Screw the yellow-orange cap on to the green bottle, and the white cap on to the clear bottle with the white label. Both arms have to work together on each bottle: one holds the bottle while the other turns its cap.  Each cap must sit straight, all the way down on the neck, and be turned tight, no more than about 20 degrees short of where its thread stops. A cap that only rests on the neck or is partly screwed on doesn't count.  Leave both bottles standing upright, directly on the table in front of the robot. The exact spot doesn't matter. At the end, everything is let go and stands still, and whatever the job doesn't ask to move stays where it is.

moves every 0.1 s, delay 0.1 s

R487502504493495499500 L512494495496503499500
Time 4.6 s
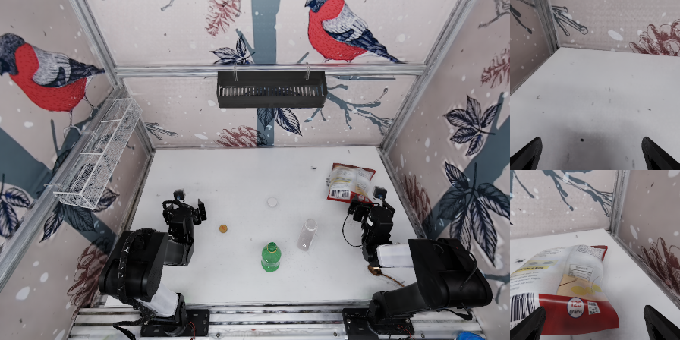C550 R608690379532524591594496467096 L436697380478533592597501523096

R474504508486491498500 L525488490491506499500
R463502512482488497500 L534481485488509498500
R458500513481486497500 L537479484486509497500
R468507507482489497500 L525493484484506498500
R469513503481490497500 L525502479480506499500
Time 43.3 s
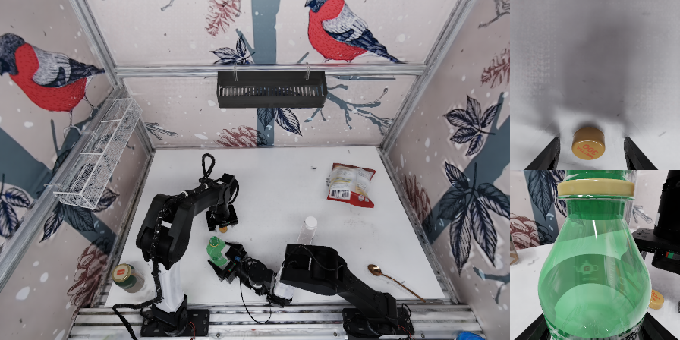C550 R469706336420503559559499580069 L472717363500600500595500532052

R500500499500500500460 L499504498499500500460
R500500499500500500460 L499502498500500500471
R500500499500500500460 L499502497499500500471
R500500499500500500460 L498502497499500500471
L498495497
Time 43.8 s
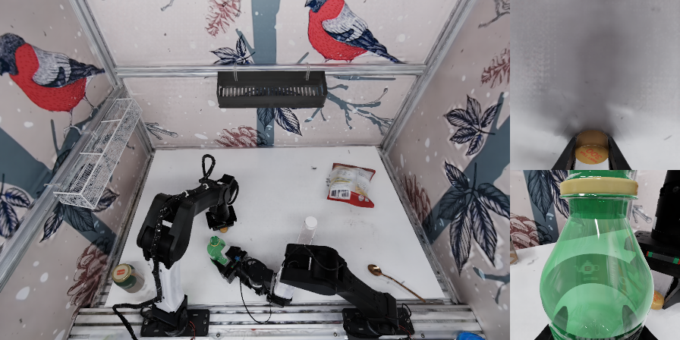C550 R469706336420503559559499580054 L472717363500600499595500532030

L499488497
L498474493500496500490
L498460490500492500490
L498447488502489500490
L499439489504485500490
L499439487504483500490
L499442482502482500490
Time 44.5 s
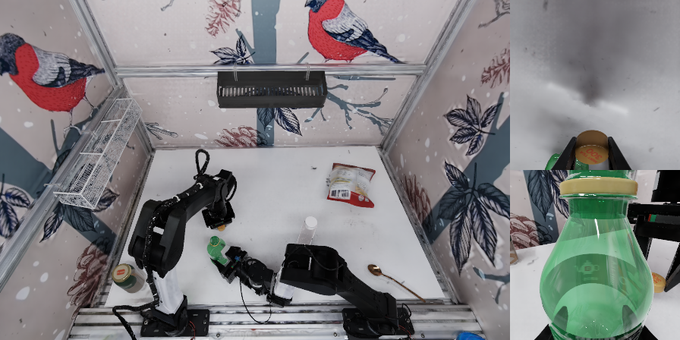C550 R469706336420503559559499580054 L470706360500600499591501541030

L499456484501485500490
L500456480500485500490
L500454478500484500490
L500448476500482500490
L500455480501485499490
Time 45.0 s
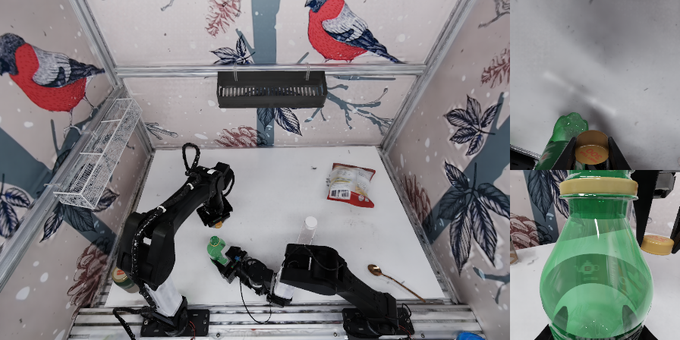C550 R469706336420503559559499580054 L470690354499600499581501559030

L499457475501484499490
L499462470500484499490
L500462469499484499490
L501464473500485499490
L501473474500486499490
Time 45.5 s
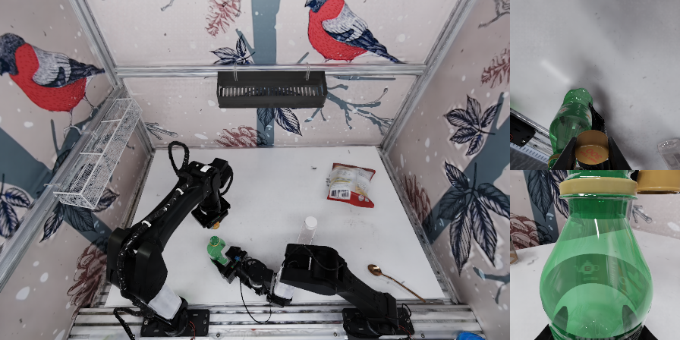C550 R469706336420503559559499580054 L469679347500600500571501571030

L501483474500487499490
L501488476500489499490
L500491477500490500490
L500493480499491500490
L500494482499492500490
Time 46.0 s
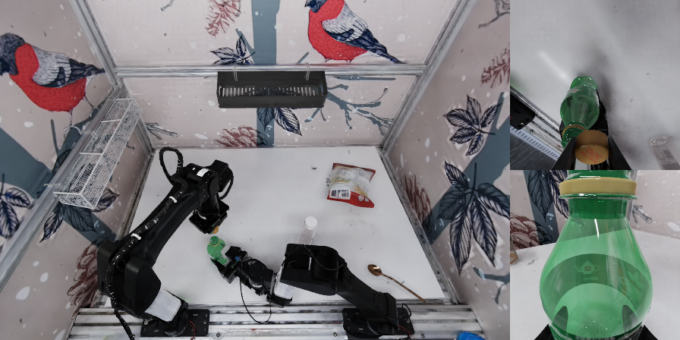C550 R469706336420503559559499580054 L470675341500600500561500579030

L499494482499493500490
L499494482500493499490
L500493484500494499490
L500493487500472499490
L500493490500450500490
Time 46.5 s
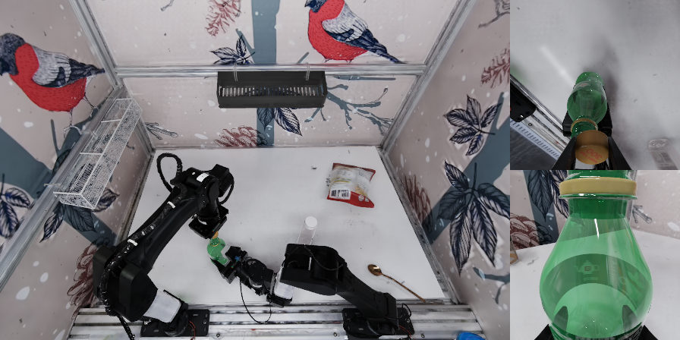C550 R469706336420503559559499580054 L470675337500600499553501585030

L500494491500455500490
L500494491500470499490
L500493491500484499490
L500494491500492499490
L500493491500496499490
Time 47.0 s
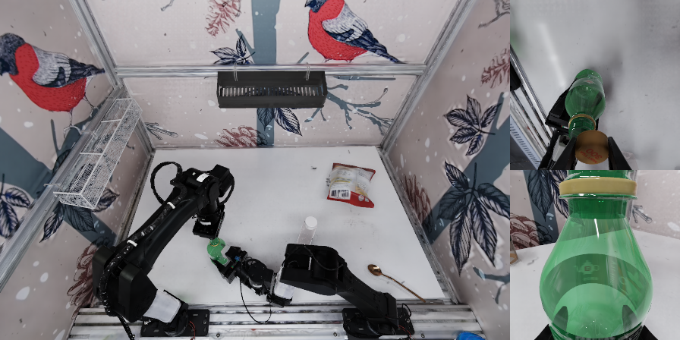C550 R469706336420503559559499580054 L470675337500600499517501599030

L500494491
L499494492
L500496494
L500499497
hold
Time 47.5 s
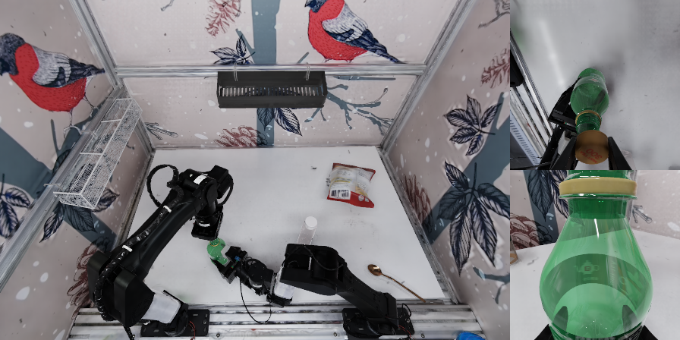C550 R469706336420503559559499580054 L470674335500600500515500599030

hold
hold
hold
L502502500
L503506499
L503511499
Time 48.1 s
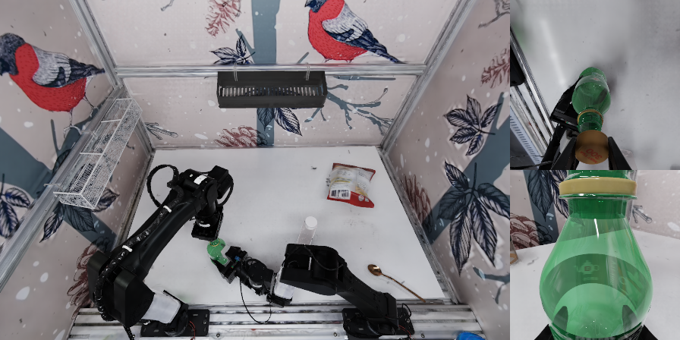C550 R469706336420503559559499580054 L470674335500600499515501599030

L503514499
L503513502
L503512504503498499490
L503512505503498499490
L502512502
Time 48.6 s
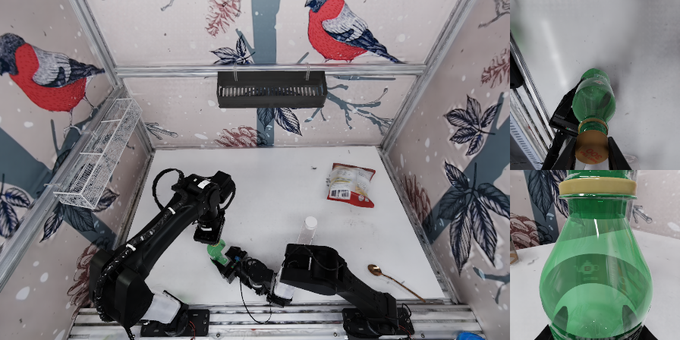C550 R469706336419503559559499581054 L471679334500600498515502599030

L501510502
L501511502
L501511502
L501512502
L501512502
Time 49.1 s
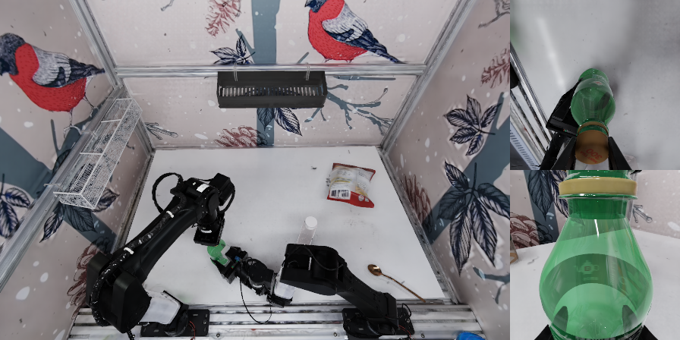C550 R469707336420503559559499581054 L471680334501600500515500599030

L501512502499512501490
L501512502499524501490
L501513502499544502490
L500513502499559502490
L500513502499570502490
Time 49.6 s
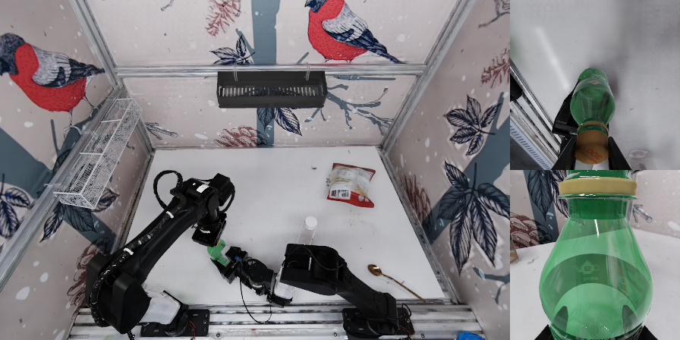C550 R469707336420503559559499581054 L471680334501600501537499593030

L501512501499575502490
L501512501499578502490
L500512502499579502490
L500513501499581502490
L500513501499581502490
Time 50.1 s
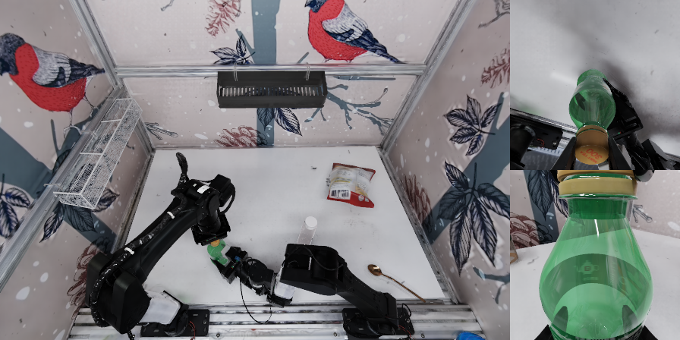C550 R469707336420503559559499581054 L471681334501600501595499532030

L500513501499581502490
L500513501498581502490
L500514501498581502490
L500513501498582502490
L500513501498583502490
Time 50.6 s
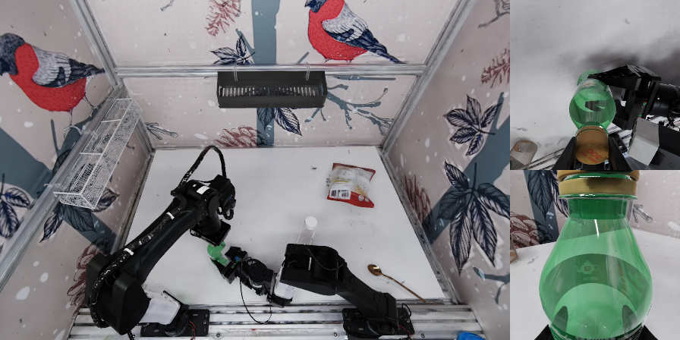C550 R469707337421503561561498580054 L471681335502600502584499446030

R497499496500497501490 L500500500500500500490
R495499494500495501490 L500500500500500500490
R495499494500495501490 L500501500500494500490
R498500498 L501501503
L502501503
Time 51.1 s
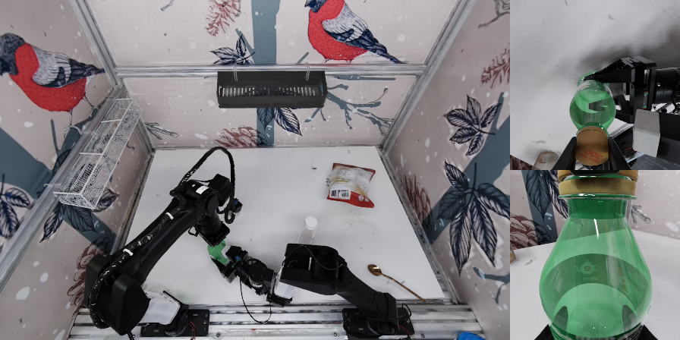C550 R469706337420503560560498580054 L471681335502600502572500431029

L502501503
L502501504
L502501504501506499490
L502502504501512500490
L502502503501520500490
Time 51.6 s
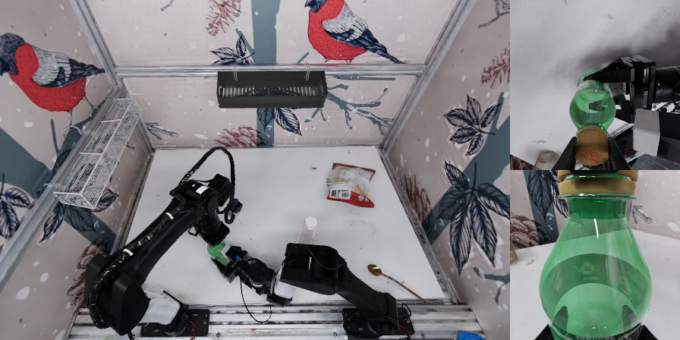C550 R469706337419503559559498581054 L471681335502600502572500430029

L502502503502526500490
L500500500500500500490
L500500500500500500490
R499500498
hold
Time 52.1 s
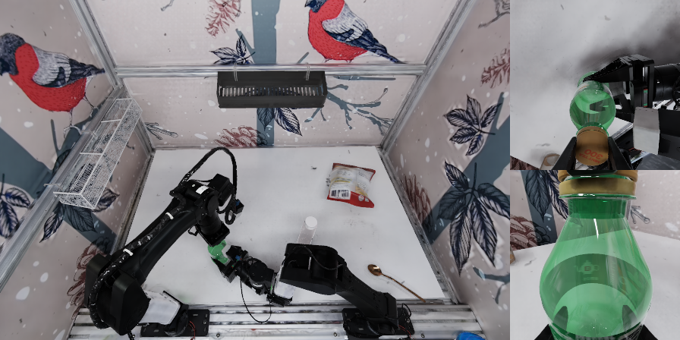C550 R469706337420502560560499580054 L471680335502600503568500427029

hold
hold
L501500501500501500518
L501500501500501500518
L501500501500501500517
R502500502
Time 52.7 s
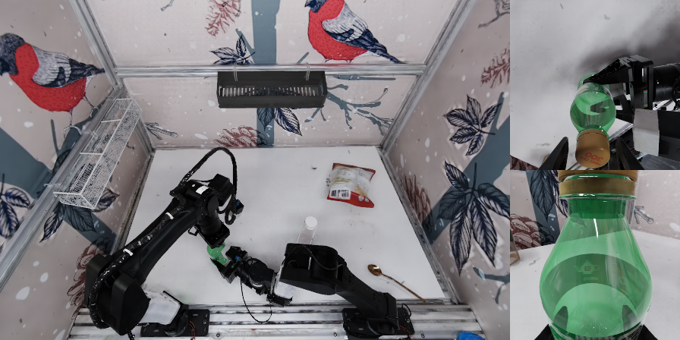C550 R468706336418502558558499582054 L471680335502600502568500426046

R503500504500503499490
R503500504500503499490
R502500503500503499490
R502500503500503499514 L500495501499500502500
R502500502500502499512 L500490501497501504500
R506497498500502499533 L500483501498501503500
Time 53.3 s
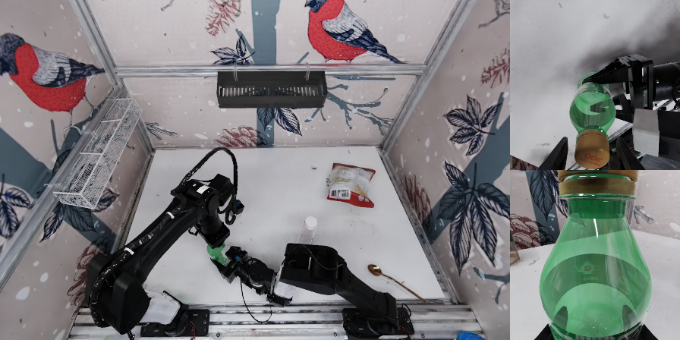C550 R469706336419502559559499581060 L472680335502600501567500426047

R509494494500501500523 L499480500
R520488485500500499521 L494480493
R524479480500499501509 L492482489
R523471480500499504505 L491486488
R518470483501500506500 L491486489
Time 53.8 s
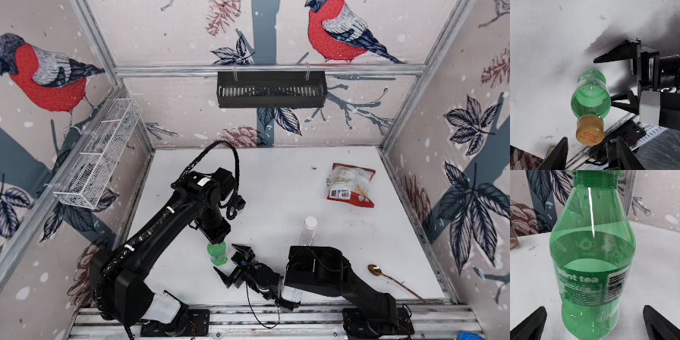C550 R476708332420509559559496580094 L472675335501600499567499426047

R516475486500500505500 L492486490502500500500
R515480488500500504500 L493487492503500500500
R512480490500500504500 L493488493503499500500
R509481492500500505500 L494490494
R508482493500500505500 L495491495
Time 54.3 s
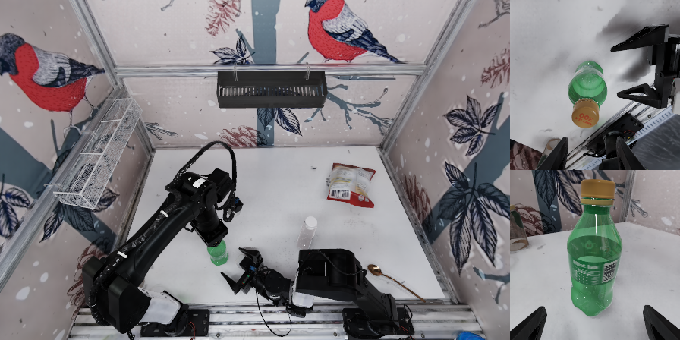C550 R482705327420509559559496581094 L470672332500600499567499425047

R507483494500500505500 L495491496
R507483494499500505500 L495491496
R506482493499500505500 L495490496503500499500
R505483494499500505500 L496491497503499499500
R503485495499500505500 L496492498503499499500
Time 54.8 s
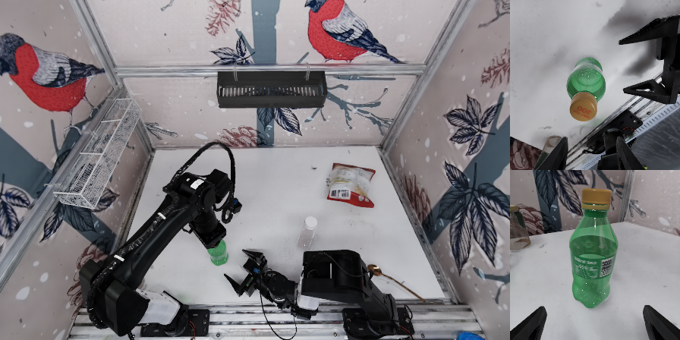C550 R485703325420510560559495580094 L469671330500600499567499425047

R502488497499500505500 L497493499
R501489498499500505500 L497493499
R500489498499499505500 L498494499
R500489498499499505500 L498494499
R500489498499499505500 L498494499
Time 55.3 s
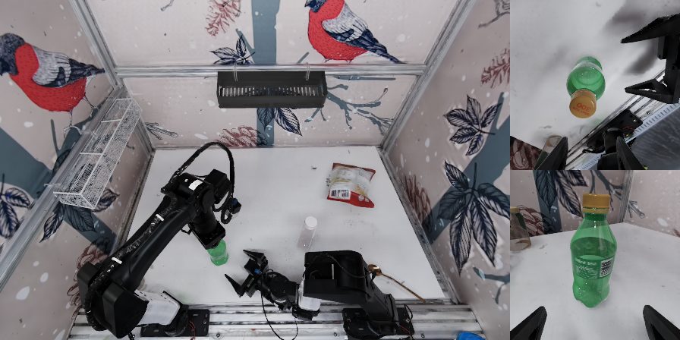C550 R486702325421510560560495580094 L469671330501600499566499425047

R500489498499499505500 L498496500
R499490498499499504500 L499498500
R499494498
R499497498
hold
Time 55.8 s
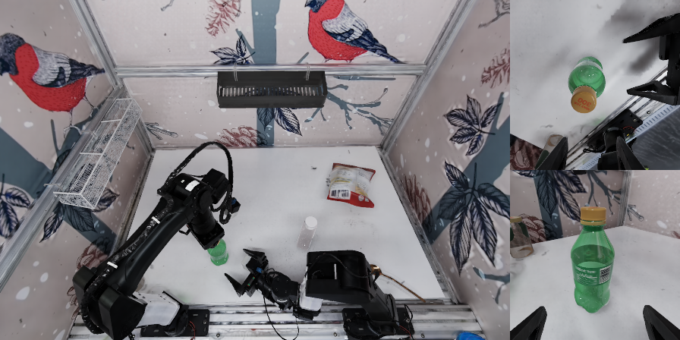C550 R486700325420507560560499580094 L469669330501600501566500425047

hold
hold
hold
hold
hold
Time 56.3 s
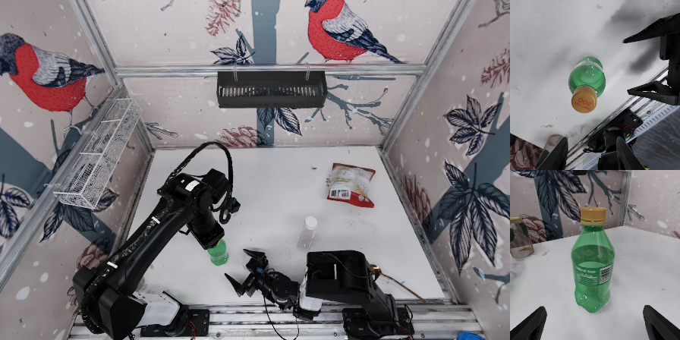C550 R486700325420507560560499580094 L469669330501600501567500425047

hold
hold
hold
hold
hold
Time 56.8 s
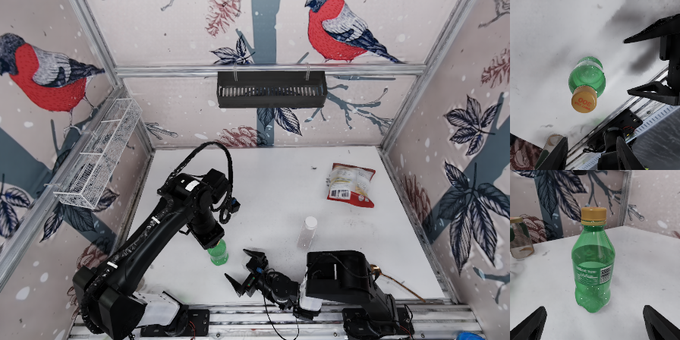C550 R486700324420507560560499580094 L469669330501600501567500426047

hold
hold
hold
hold
hold
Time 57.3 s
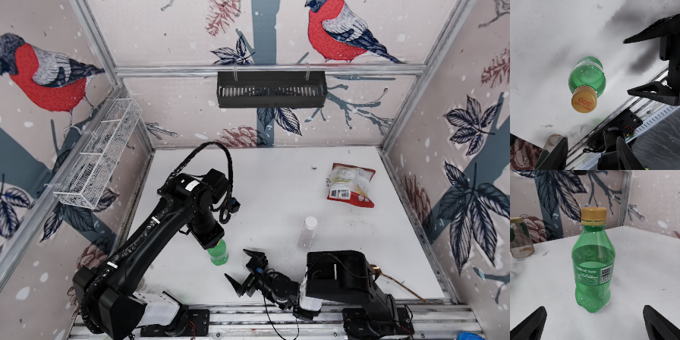C550 R486700324420507560560499580094 L469669330501600501567500426047

done
